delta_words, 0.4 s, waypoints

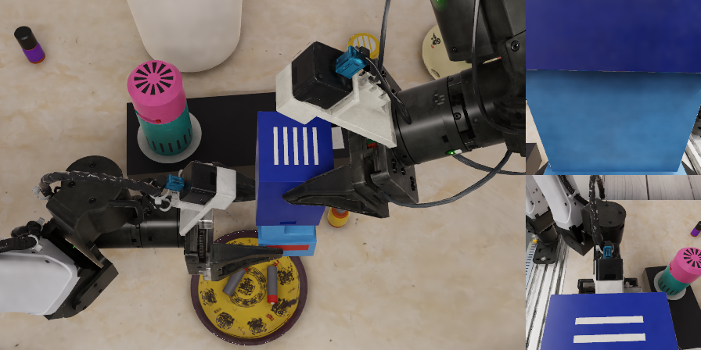R 38 422 209, -83 56 -1, -1 0 100, 64. L 17 575 206, 100 3 3, 3 -2 -100, 64. Camera 745, 2 91 42, 100 -2 0

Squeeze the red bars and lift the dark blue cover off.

R right 3 up 33 near 1 tipnear 1 tipright 1 close 41 L right 1 down 1 near 1 tipaway 0 close 41
